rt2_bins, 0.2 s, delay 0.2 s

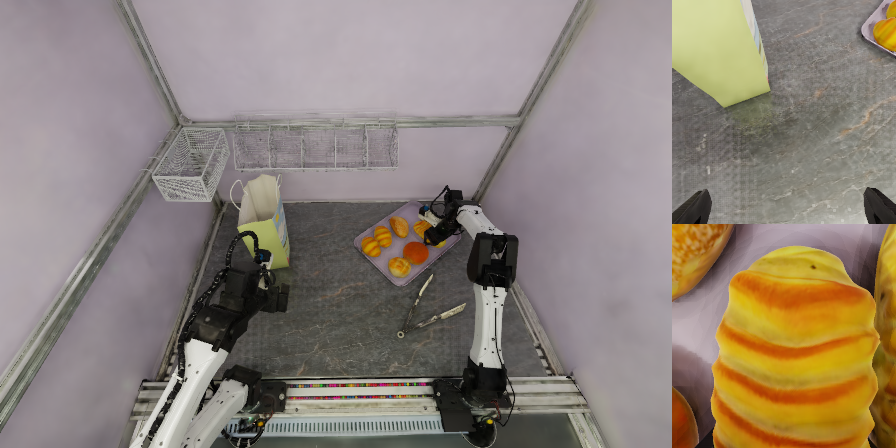R 528 -322 19, 22 17 -96, 56 -83 -2, 58. L 232 244 219, 69 -14 -71, -20 -98 -1, 96. Camera -114 68 900, 64 -1 -77, -2 -100 0

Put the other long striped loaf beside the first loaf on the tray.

0 127 127 130 128 128 128 55 128 128 128 128 128 128 1
